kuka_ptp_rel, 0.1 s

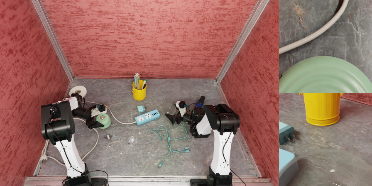R joints 4 128 40 74 -46 -9, 424 -155 47, 62 76 -19, 77 -64 -1, 90. L joints 15 115 71 -50 42 97, 352 280 45, 12 -67 -74, -99 -17 -1, 85. Camera -127 56 885, 64 -1 -77, 0 -100 1

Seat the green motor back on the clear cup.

R: PTP_REL {A1 0.09, A2 0.01, A3 0.01, A4 0.03, A5 0.09, A6 0.03}
R: GRIP(82.2)
L: PTP_REL {A1 0.05, A2 -0.03, A3 -0.05, A4 0.01, A5 0.05, A6 0.01}
L: GRIP(79.1)
